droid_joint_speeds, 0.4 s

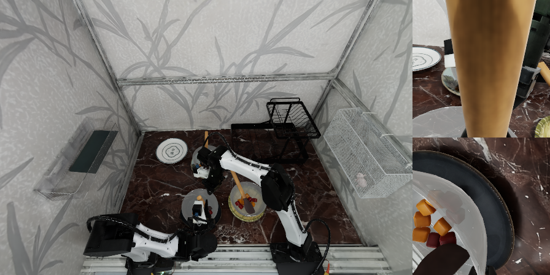R joints 47 124 107 -73 -20 -3, 243 41 91, -25 24 -94, 72 -60 -35, 6. L joints -90 79 20 35 -82 -32, 167 68 156, 99 -13 -6, -12 -98 13, 17. Camera -132 36 904, 67 1 -75, -3 -100 -4

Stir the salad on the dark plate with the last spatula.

[0.00, 0.00, 0.00, 0.00, 0.00, 0.00, 0.98, -0.24, -0.41, -0.25, -0.14, 0.02, 0.62, 1.00]
